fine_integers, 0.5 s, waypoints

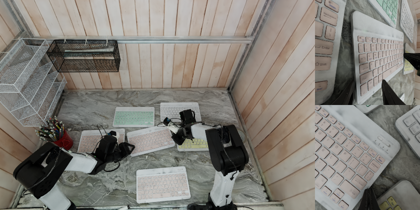R 379 -164 16, 33 38 -87, 80 -59 5, 0. L 303 71 27, 53 -56 -63, 13 -69 71, 42. Camera -119 -60 908, 63 -2 -78, -2 -100 0
37932,-16350,1630,-25464,-13093,-7156,0,30302,7127,2713,22924,4238,5988,4160

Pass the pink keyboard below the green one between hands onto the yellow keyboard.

37994,-16236,1686,-25587,-13138,-7201,0,30271,7261,2699,22736,4348,5980,4170
